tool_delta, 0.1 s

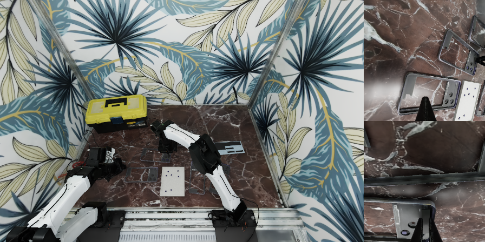R -74 854 441, 1 100 -1, 100 -1 -3, 8. L -299 802 333, 35 82 45, 82 -50 27, 0. Camera 878, 0 78 62, 100 0 0

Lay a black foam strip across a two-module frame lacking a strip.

R501497502501501500495 L500500500
